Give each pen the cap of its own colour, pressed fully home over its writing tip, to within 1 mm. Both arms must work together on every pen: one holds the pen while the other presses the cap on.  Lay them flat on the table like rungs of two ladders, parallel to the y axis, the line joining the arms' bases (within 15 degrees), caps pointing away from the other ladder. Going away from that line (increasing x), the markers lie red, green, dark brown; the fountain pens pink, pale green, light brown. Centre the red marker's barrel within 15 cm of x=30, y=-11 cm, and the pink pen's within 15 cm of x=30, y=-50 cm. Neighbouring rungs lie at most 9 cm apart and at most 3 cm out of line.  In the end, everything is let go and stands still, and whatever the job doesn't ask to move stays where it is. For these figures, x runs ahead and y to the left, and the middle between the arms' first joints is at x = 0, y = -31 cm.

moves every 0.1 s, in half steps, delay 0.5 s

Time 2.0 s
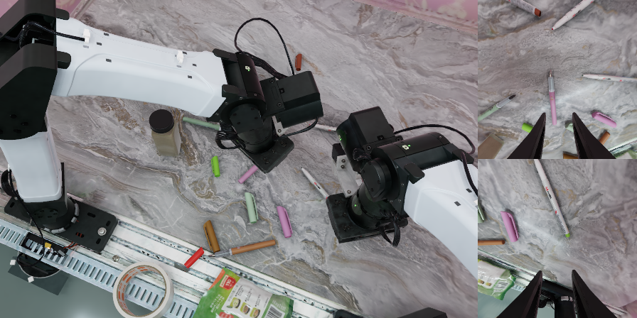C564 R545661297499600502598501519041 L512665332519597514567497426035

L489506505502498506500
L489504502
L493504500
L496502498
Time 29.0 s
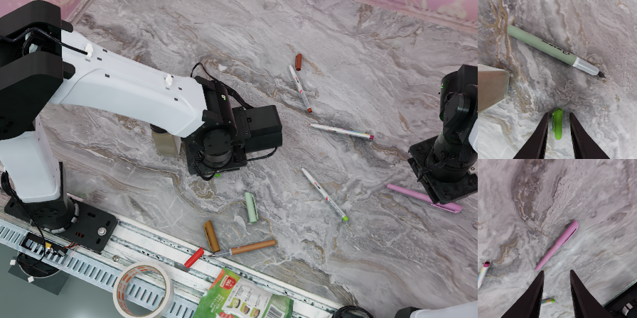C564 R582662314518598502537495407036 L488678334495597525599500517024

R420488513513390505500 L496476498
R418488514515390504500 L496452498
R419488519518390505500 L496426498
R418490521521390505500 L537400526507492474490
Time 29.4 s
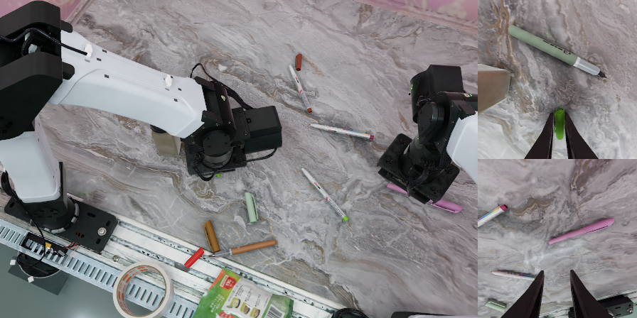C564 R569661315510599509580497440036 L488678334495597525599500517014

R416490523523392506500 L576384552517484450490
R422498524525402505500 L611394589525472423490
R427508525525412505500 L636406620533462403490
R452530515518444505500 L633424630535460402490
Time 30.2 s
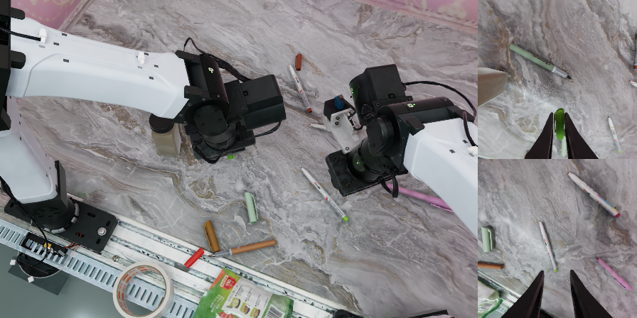C564 R544659318492598518591500541036 L496665339512595529595480524014

R492500513509496506500 L522478533512490482490
R492500510506496506500 L516474528511492488490
R493500507506498506500 L512476525511494491490
R494500506505498504500 L510478522509494492490
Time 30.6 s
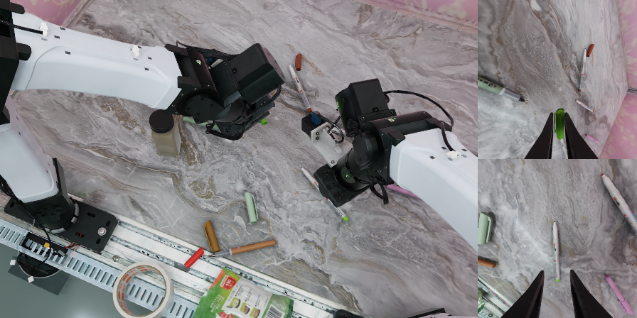C564 R541666317489598517583500555036 L510661354538581544576445535014

R497500502 L509478520509494492490
R498496504 L508482519507496493490
R499496503 L506486513505498497490
R501496502 L506488508
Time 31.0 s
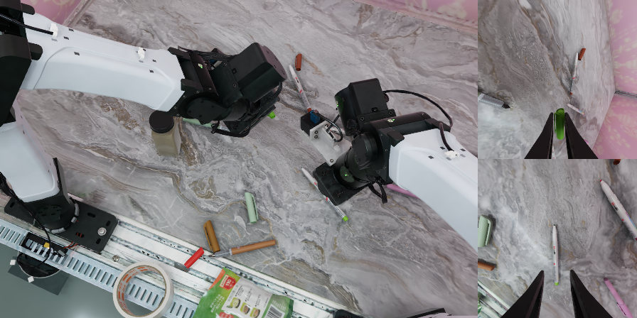C564 R540666319488597519583500556036 L513661356542577547571439536014

R500496500 L504492502
L506492501
L506494501
L503494501
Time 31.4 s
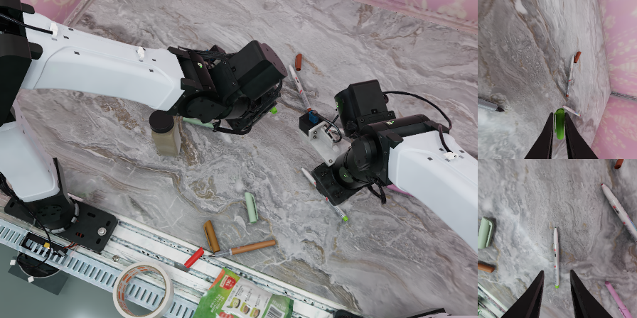C564 R540666319486597520582500557036 L513659358543575550569437536014

hold
hold
hold
R499518498
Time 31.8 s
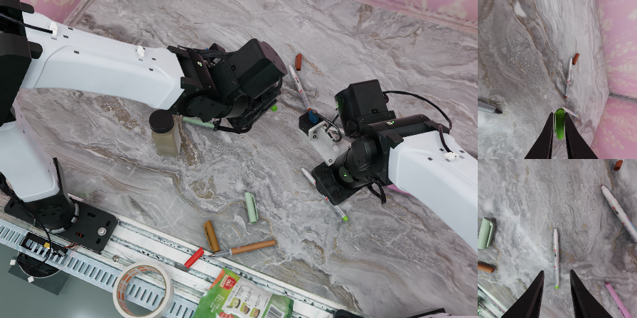C564 R539666319486597520582500557036 L514659359543574551568436536014

R496534498
R497554499
R497564502
R496558508
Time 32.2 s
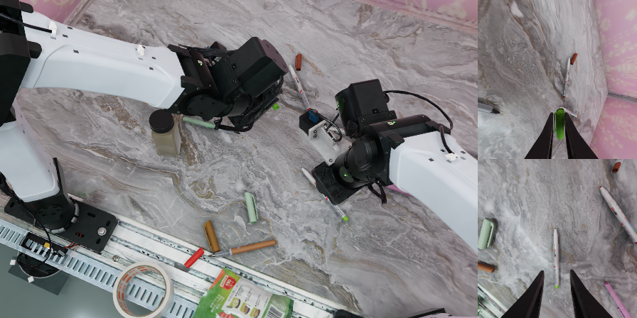C564 R539666319486597521582500557036 L514658359544574551568435535014

R494548509
R493526514
R493516512
R494512506
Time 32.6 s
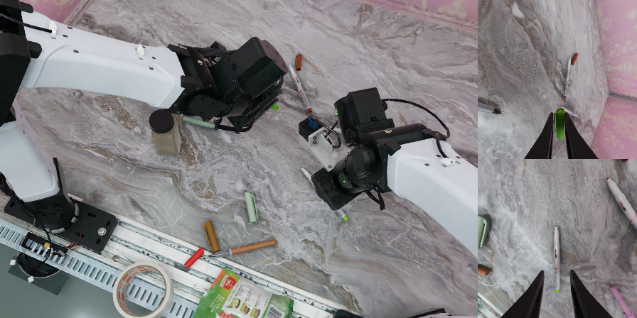C564 R540670318486597520582500557036 L514658359543574551568436535014

R497514502
R497514499496500501493
R498512497496500501493
R498506497497500499484
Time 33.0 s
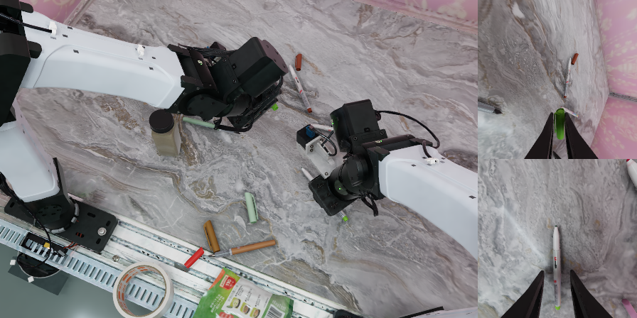C564 R540676319486597521582500557036 L514658359543574551568436535014

R499502498498500501487
R499502498498500501477
R500502500498500501483
R502502499499500498493
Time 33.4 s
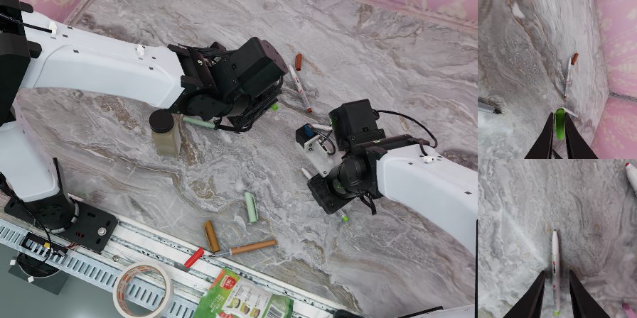C564 R539677319486597521582499557032 L514658359543574551568436535014

R502502499499500498493
R502488499499500498493
R502474499
R502448499
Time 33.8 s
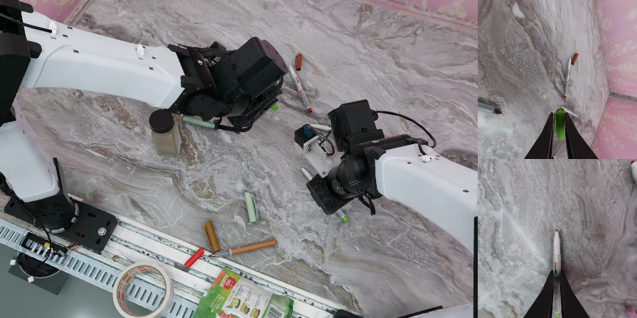C564 R539677319485597521582500557009 L514658359543574551568436535014

R502424503
R483402492484500523493
R466392475465500545493
R451402492450506572493 L493498514
R446418510441512588493 L484498530
R445450532442516590493 L497498507
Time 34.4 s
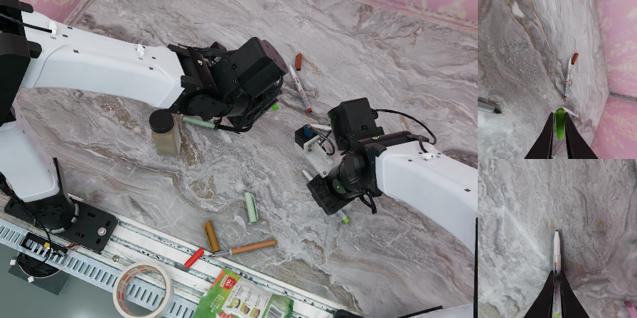C564 R539675318486597518582501557009 L514658359543574551568436535014

R442460546451520588493 L516498470
R447470547471512561493 L522498461
R456476549489504534493 L515498473
R471474532498502516493 L502498499502494499490
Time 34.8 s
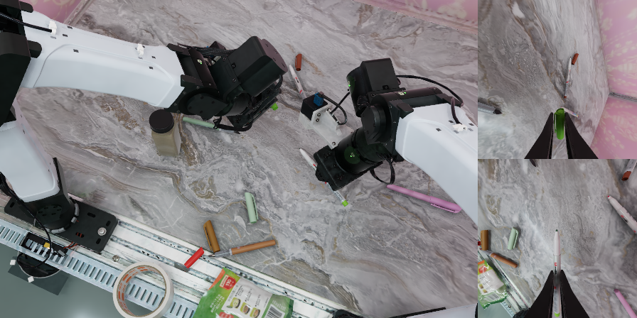C564 R535661323466594508581525552009 L513658360543575551568436536014

R481474515501500509493 L497498507502492499490
R486478500498500508493 L497498507502492499490
R490480499499500506493 L496498505
R490482499499500506493
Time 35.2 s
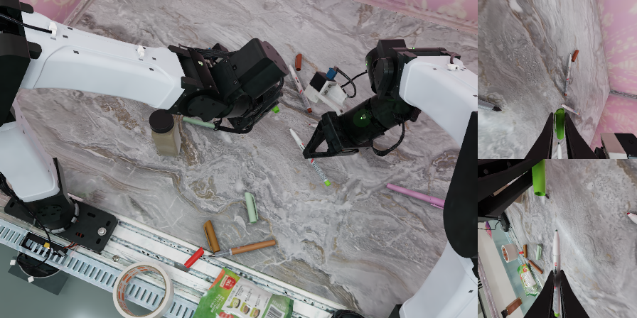C564 R530661332436577493571562535009 L515658357545575549569436534014

R492482498
R492484498
R493488497
R496492498
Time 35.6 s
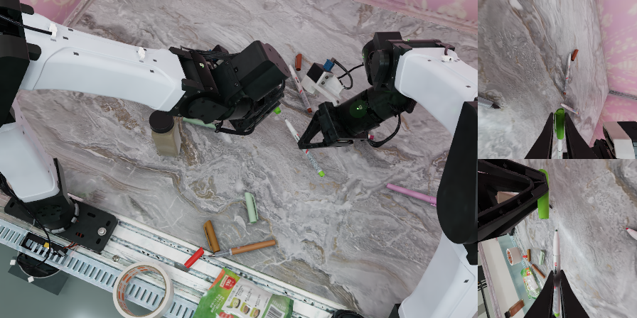C564 R528660335434575494569564534009 L515658357544574550568436535014

R499494498
hold
hold
hold
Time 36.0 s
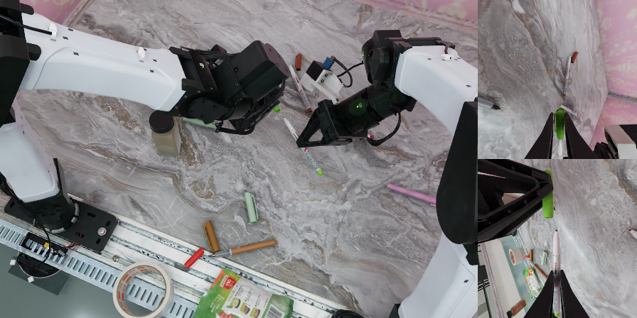C564 R527658335433574494568565534009 L514658357544574551567436536014

R501496502
R498496508 L503504501
R496498512 L506506501
R496498512 L506506501
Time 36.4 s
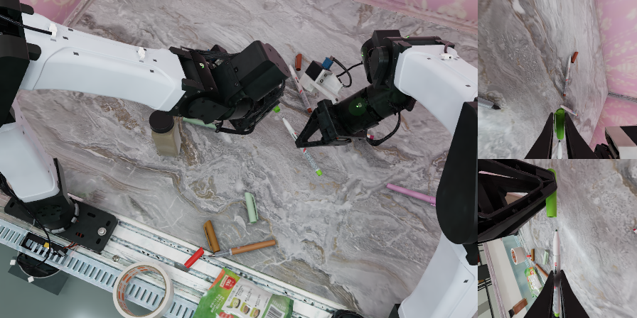C564 R526658335432573493568566533009 L514658357544574551567436536014

R495504511 L506506501
R493508512 L506508501
R494510509 L506508501
R496514508 L504506499
R499516506 L506500498
R501518504 L506498498
R501518504 L506498498
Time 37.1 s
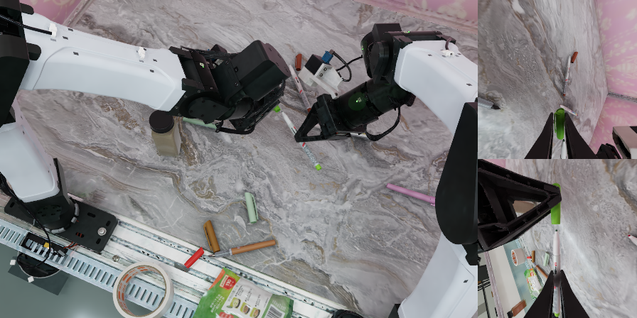C564 R526656337432573495568565535009 L515658358543574551567436536014

R501516504 L506496498
R501512504 L506494498
R501504504 L504494499
hold
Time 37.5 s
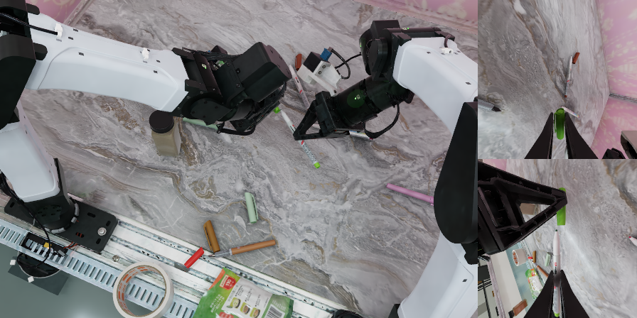C564 R525655337432573494567565535009 L514659358542575551568436536014

hold
hold
hold
R498498501
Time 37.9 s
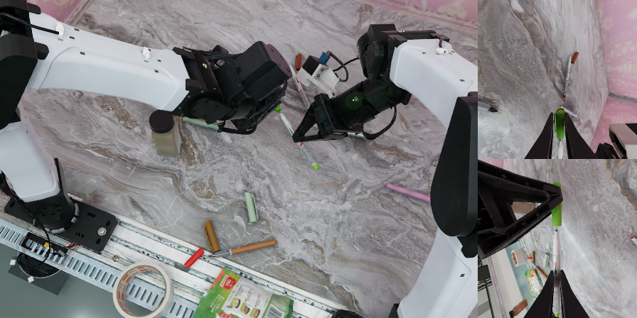C564 R525658337432573493567566533009 L515659358543574551567436536014

R498498504
R494498509
R492500513
R492500513 L494502499
R494500506 L494502499
L494502499
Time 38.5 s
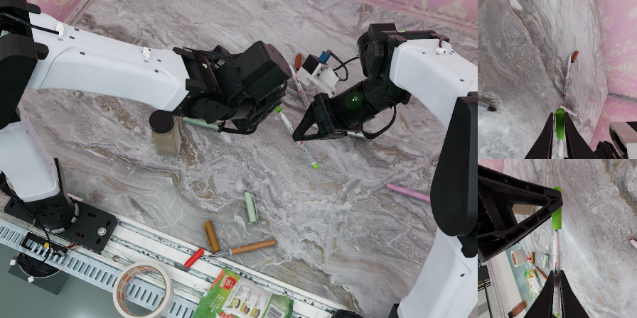C564 R525658338432573494567566534009 L515659358544574551567435536014

L494502499
L494502499
L494502499
L496502501
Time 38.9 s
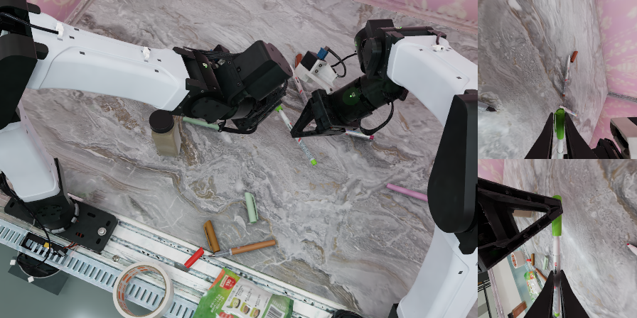C564 R525657340432573494568565534009 L516659358544574551567435536014

L496504501
L496504501
L497504499
L497504499
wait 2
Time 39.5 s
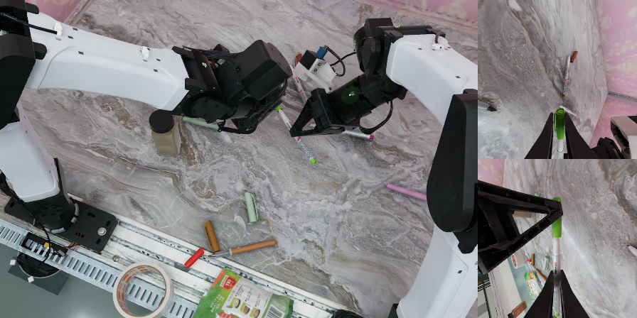C564 R524657340432573494568565534009 L516658358544574551567435536014

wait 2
R499500503 L499500498
R499500506 L502500496
R494498516504500502493 L508500487500502500490
R492496524507500503493 L515500476497506499490
R489492534512500504493 L523500466495510496490
R487488542516500506493 L528500459492512496490
R488484547521500505493 L532500454489514495490
R485482553524500508493 L536502447487516495490
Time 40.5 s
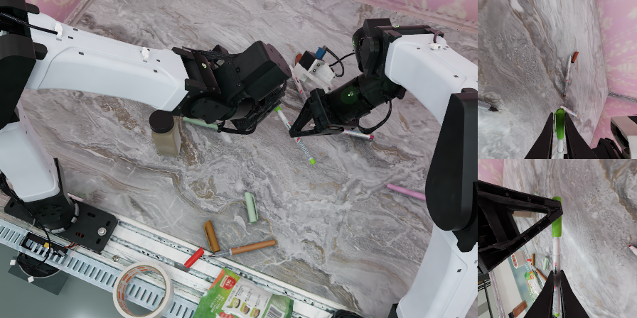C564 R524657340432573493568565534009 L515659358544574551567436536014

R484478559527500508493 L544500437484522491490
R483472567531500510493 L550500428482526491490
R481468576537500512493 L556498419481530489490
R479464584541502514493 L564498409479534487490
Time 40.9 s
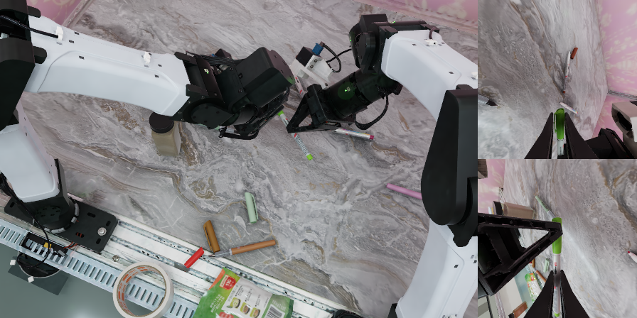C564 R523657342432573493567566534009 L516658356544574551567435535014

R479462584541502514493 L563498407478534488490
R479462584542502513493 L564498409477536487490
R486474562533502509493 L549500433482528491490
R490484546524504508493 L536500454487522495490
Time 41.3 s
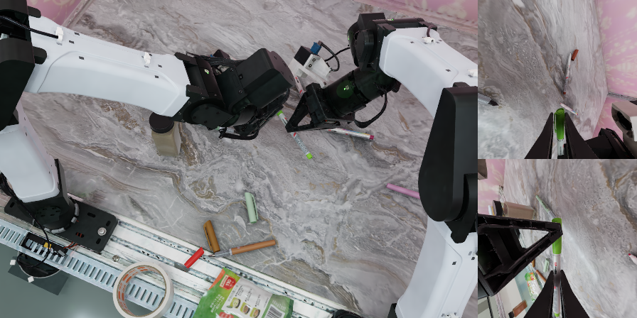C564 R522657342432573492567566535009 L516659356543574552567435537014

R493488536521504505493 L530502463491518497490
R497492524515504504493 L522502476493514497490
R498496516509504503493 L516502484494510499490
R501498509506504501493 L511502491497508499490
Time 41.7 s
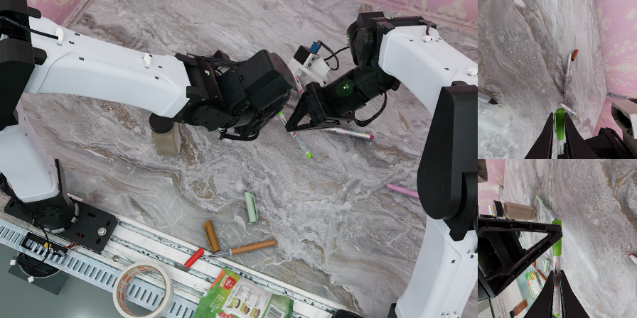C564 R522657342432573491567566535009 L516658355543573552566435537014

R504500502504504499493 L506502498498506501490
R505502497502504499493 L504502502499504503490
R506504491499504498493 L501502504
R507502493 L504500502
R511504491499504496493 L502500506501502502490
R512504485496504493493 L498498511504500502490
R514504481493504493493 L496498515
R514504481494502492493 L497498517
R514504481494502492493 L496498515
